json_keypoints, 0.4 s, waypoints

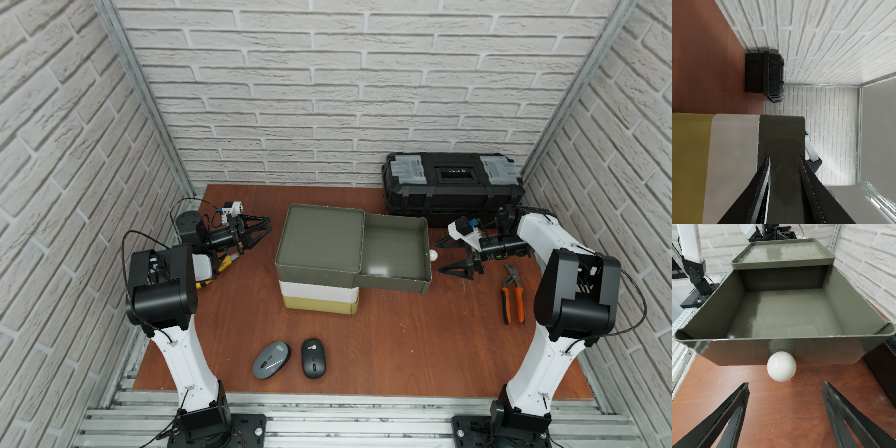R 363 -214 169, 7 89 -46, 100 -9 -3, 72. L 447 243 185, 42 -91 -1, 3 1 100, 30. Camera -122 59 880, 64 0 -77, 1 -100 1
{"right": {"points": [355.1, -320.1, 224.2, 317.0, -209.7, 170.4, 408.8, -217.9, 167.7]}, "left": {"points": [396.7, 351.4, 185.5, 448.1, 242.7, 209.9, 446.5, 242.4, 159.8]}}

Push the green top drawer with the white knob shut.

{"right": {"points": [355.2, -319.8, 230.5, 318.3, -206.9, 181.2, 410.3, -215.4, 179.4]}, "left": {"points": [396.6, 351.3, 185.7, 448.1, 242.7, 209.7, 446.5, 242.4, 159.9]}}
